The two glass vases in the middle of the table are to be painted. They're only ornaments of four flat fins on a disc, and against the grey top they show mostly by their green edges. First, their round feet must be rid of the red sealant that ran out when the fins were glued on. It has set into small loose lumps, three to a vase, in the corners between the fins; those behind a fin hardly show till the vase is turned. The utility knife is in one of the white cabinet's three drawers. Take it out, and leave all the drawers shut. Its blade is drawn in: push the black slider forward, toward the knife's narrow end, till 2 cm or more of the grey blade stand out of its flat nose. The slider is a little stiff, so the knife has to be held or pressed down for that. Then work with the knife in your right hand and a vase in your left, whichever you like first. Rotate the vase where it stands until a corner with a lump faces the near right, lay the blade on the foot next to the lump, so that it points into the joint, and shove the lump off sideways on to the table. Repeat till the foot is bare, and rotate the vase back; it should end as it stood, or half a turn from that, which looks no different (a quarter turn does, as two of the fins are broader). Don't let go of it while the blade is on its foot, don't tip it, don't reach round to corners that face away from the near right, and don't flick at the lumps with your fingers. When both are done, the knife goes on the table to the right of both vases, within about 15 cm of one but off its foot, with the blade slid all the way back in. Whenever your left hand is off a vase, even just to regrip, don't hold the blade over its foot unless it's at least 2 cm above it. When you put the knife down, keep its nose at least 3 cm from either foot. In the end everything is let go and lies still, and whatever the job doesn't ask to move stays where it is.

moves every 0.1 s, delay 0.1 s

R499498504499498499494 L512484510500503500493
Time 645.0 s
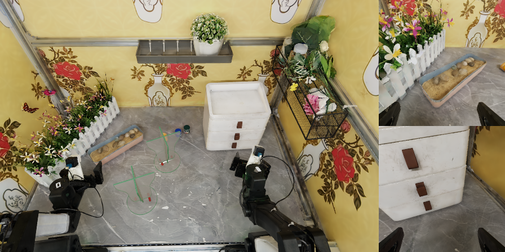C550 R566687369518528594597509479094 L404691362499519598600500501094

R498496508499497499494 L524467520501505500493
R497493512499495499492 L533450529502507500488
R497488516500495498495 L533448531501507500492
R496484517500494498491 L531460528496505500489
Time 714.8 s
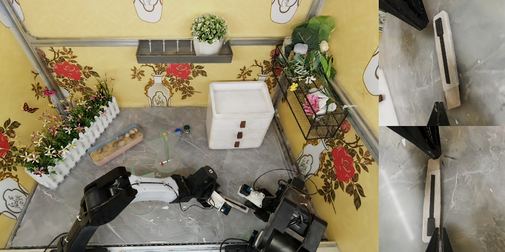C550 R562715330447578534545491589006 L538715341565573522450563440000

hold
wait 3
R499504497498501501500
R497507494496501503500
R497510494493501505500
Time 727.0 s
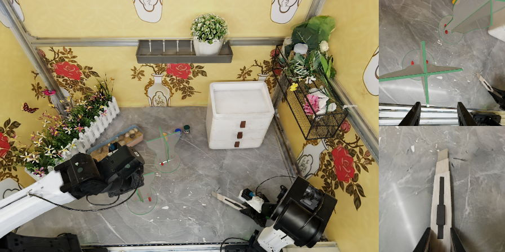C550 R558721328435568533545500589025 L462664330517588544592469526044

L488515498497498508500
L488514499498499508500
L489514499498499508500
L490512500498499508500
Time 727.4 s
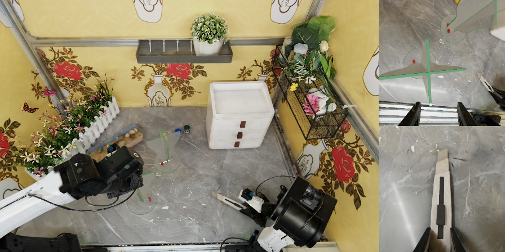C550 R558721328435568533545500589025 L461665329516589543591470528044

L493508501499499506500
L496505502500499504500
L498503502
L499501502
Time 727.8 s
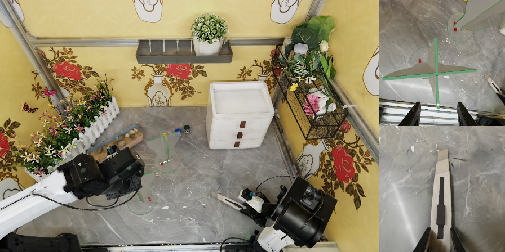C550 R558721328435568533546500589025 L459667328512590541592475529044

hold
hold
hold
hold
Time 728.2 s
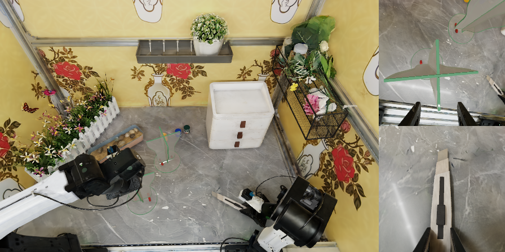C550 R558721328435568533546500589025 L459667329510590542593476529044

L503506500499501502500
L505513500497501505500
L505521502495500508500
L504526502494500509500
L501525503494499509500
L500522502495499508500
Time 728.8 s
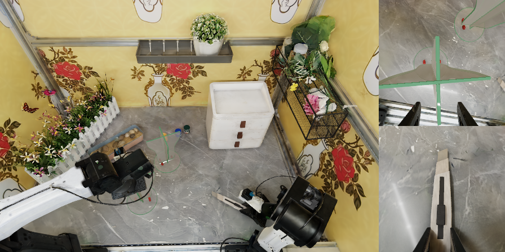C550 R558721328435568533546500589025 L460674330502593537594486530044

L500518503496499506500
L499511502497499504500
L499509502498499503500
L500508502498499502500
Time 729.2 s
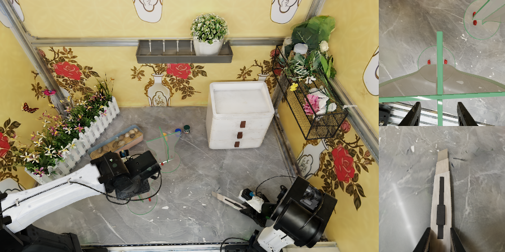C550 R558721328435568533546500589025 L459680330495595532595495532044

L501509501498500503500
L500510501498500503500
L500510501498500503500
L500509501498499503500
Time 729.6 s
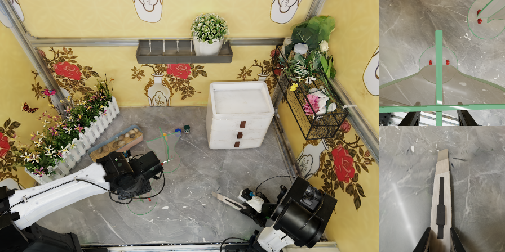C550 R558721328435568533546500589025 L459682331492595530595498532044

L500507502498499503500
L501504501
hold
L501498501
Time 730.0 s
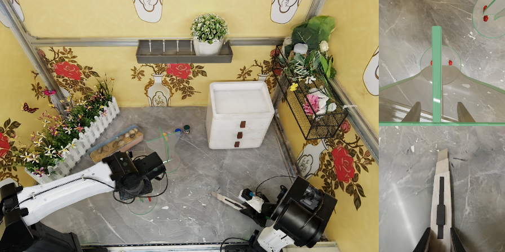C550 R558721328435568533546500589025 L459685331488595528594502533044

L502498501
L502498501
L501498501
L501498501
L501498501
L501498501
L501498501
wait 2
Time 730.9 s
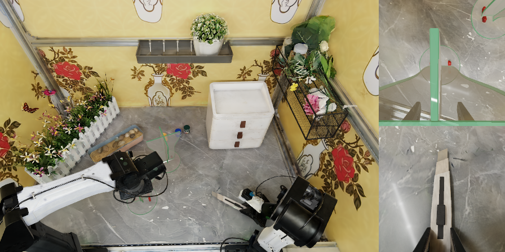C550 R558721328435568533546500589025 L460685331489595528594501533044

hold
L500500500500500500460
L500500500500500500460
L500500500500500500478
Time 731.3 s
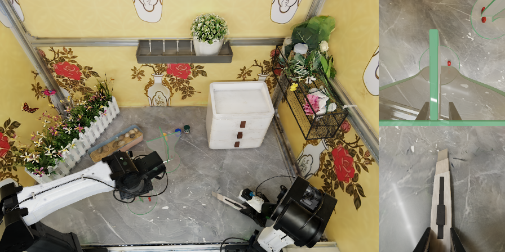C550 R558721328435568533546500589025 L460684332489595528594501533014

hold
hold
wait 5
R503486499501499502490 L500496500
R506472497503499504490 L500492501
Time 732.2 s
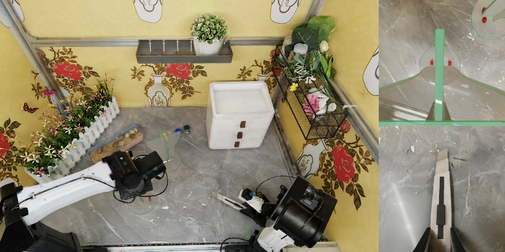C550 R558721328435568533546501589025 L459684332489595528594501533005

R503462496503498505490 L501488501501500499496
R494454497504497508490 L500484502
R472458495500494511490 L500485501502502499496
R456465493496493512490 L500488502502504499496
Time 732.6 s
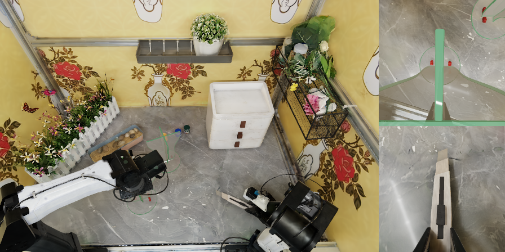C550 R562714327437570533545498589025 L460683332488595527594502534005

R453471495495494512490 L499491501502505499496
R450475495493497513490 L498492501502508499496
R448477495491499514490 L498493501502511499496
R450478497492500514490 L497493500502512498496
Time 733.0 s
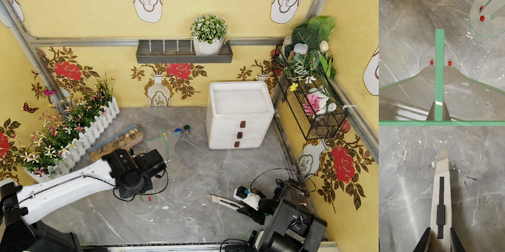C550 R551710324434572523534502594025 L460683332489596527596503529005

R450477500492501513490 L496493499503513498496
R450477502492501513490 L497492500503513497496
R453477502492501513490 L499492501503511497496
R452478500491503514490 L500492502503508497496
